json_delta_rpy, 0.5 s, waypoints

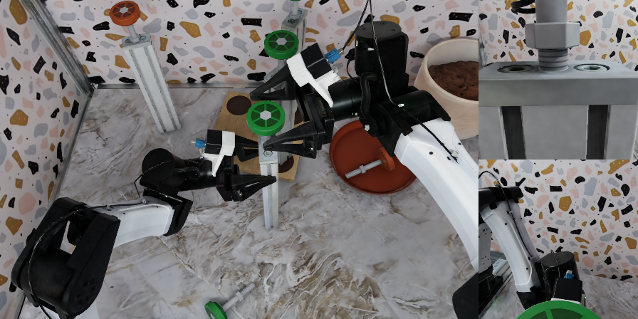R 352 8 386, -25 97 -5, 97 25 2, 86. L 352 7 249, 8 -98 16, -100 -8 0, 61. Camera 0 -10 853, 51 10 -85, 6 -100 -8

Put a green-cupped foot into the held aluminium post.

{"right": {"position": {"x": -1.8, "y": -0.5, "z": -2.8}, "rotation": {"roll": 0.4, "pitch": 1.1, "yaw": 1.0}, "grip": 0.95}, "left": {"position": {"x": -0.1, "y": 0.0, "z": 0.0}, "grip": 0.22}}
